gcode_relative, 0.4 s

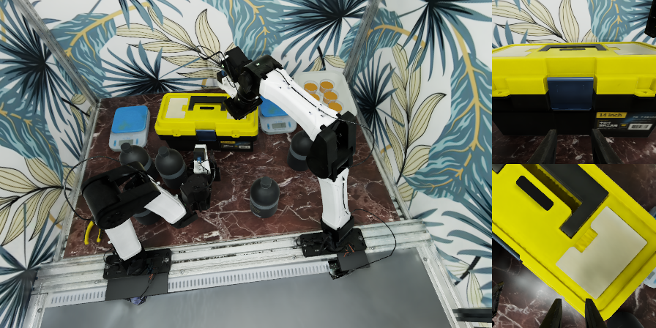R 388 -47 220, 33 22 -92, 56 -83 0, 20. L 303 71 131, 99 -11 -7, -11 -99 -2, 32. Camera -181 -28 852, 51 -4 -86, -10 -99 -2

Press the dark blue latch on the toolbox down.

T1 G91 G1 X-0.4 Y2.3 Z1.8 A0.4 B0.0 C0.4 S19.6
T2 G91 G1 X1.5 Y1.0 Z0.7 A-0.2 B-0.1 C0.0 S31.7
